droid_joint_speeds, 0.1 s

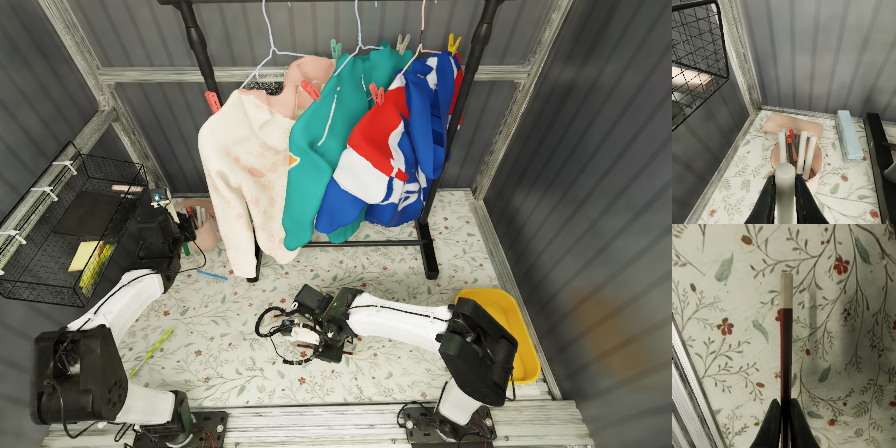R joints 58 94 62 -47 -4 -20, 157 -24 69, 3 20 -98, 98 -19 0, 8. L joints 2 83 53 10 -14 -1, 454 368 233, 90 29 -32, 28 -96 -8, 12. Camera -125 -58 889, 64 0 -77, -2 -100 -1

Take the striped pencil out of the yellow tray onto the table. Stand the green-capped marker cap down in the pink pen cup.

[0.22, 0.37, 0.21, 0.13, -0.10, -0.49, 1.00, -0.02, 0.00, 0.03, -0.06, -0.05, -0.01, 1.00]
